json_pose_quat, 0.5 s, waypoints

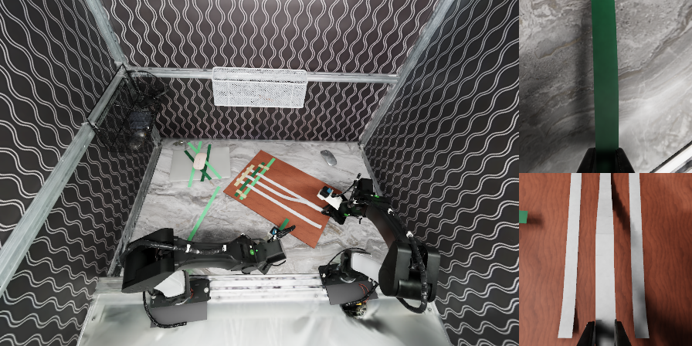R 229 -274 83, 39 44 -81, 76 -65 1, 14. L 86 5 49, 30 -27 -91, -69 -73 -1, 15. Camera -142 83 885, 59 -11 -80, -12 -99 4
{"right": {"position": [0.229, -0.274, 0.083], "rotation": [0.124, -0.862, -0.402, -0.283], "gripper": 0.014}, "left": {"position": [0.086, 0.005, 0.049], "rotation": [0.072, 0.908, -0.363, 0.195], "gripper": 0.015}}

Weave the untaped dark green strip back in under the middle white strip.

{"right": {"position": [0.224, -0.273, 0.088], "rotation": [0.127, -0.870, -0.394, -0.268], "gripper": 0.009}, "left": {"position": [0.095, -0.002, 0.064], "rotation": [0.079, 0.911, -0.341, 0.219], "gripper": 0.007}}
